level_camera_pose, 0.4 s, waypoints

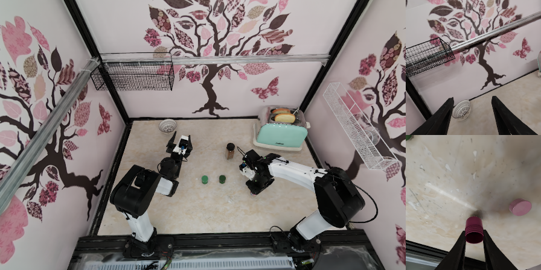R 241 841 349, 1 100 -2, 83 0 56, 29. L -106 657 537, 18 -24 96, 92 37 -8, 61. Camera 890, -1 77 64, 100 1 0
R560710337501600498583500556029 L473664384518476596592537492061

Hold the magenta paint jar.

R558672349473596509569512572019 L502647369543473586587537468062
